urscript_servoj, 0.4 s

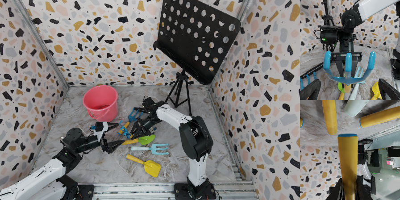R joints 32 109 81 -56 -59 100, 238 12 144, -40 75 -53, -89 -45 3, 20. L joints -29 51 20 27 38 1, 208 68 232, 39 -92 -5, -92 -39 4, 91. Camera -134 -67 881, 64 -2 -76, -1 -100 1
servoj([0.5518, 1.9040, 1.4160, -0.9779, -1.0212, 1.7405]) # right
rq_move(199) # right
servoj([-0.5100, 0.8868, 0.3481, 0.4645, 0.6700, 0.0204]) # left
rq_move(0) # left

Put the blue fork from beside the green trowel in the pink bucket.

servoj([0.5528, 1.8935, 1.4116, -0.9697, -1.0173, 1.7472]) # right
rq_move(255) # right
servoj([-0.5558, 0.9619, 0.3712, 0.5779, 0.6090, 0.0258]) # left
